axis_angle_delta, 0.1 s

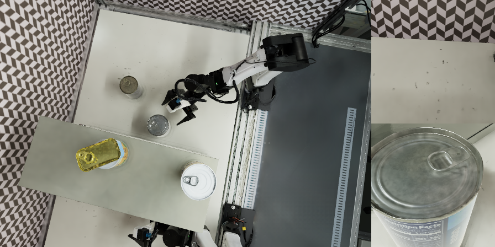R 317 -117 97, 61 65 -45, 72 -69 -2, 95. L 379 316 120, 98 9 -16, 9 -100 0, 95. Camera 232 4 1038, 3 -9 -100, -98 -18 -1

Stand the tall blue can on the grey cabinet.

right position: -0.5 0.4 0.4; rotation: 0.34 -0.40 0.85 2.2; gripper: 9.5
left position: 0.0 0.0 0.0; rotation: 0.53 -0.70 0.48 0.1
